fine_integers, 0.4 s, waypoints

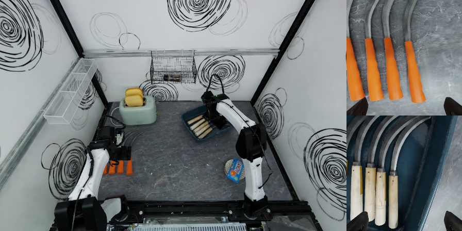R 446 -199 133, 21 -26 -94, -75 -66 1, 88. L 245 333 127, 34 0 -94, 1 -100 1, 88. Camera -125 61 883, 65 -1 -76, -1 -100 0
44570,-19880,13266,26953,-12204,4456,8813,24536,33319,12725,30910,165,5413,8786

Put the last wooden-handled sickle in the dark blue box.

done
